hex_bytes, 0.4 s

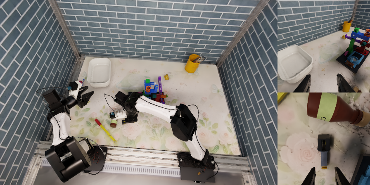R -38 845 312, -12 99 -1, -14 0 99, 33. L -262 694 416, 65 20 73, 75 1 -66, 46. Camera 911, 2 86 51, 100 -2 0

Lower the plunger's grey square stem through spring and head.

8178049277ED8387FEA2E8008008008008008007E3
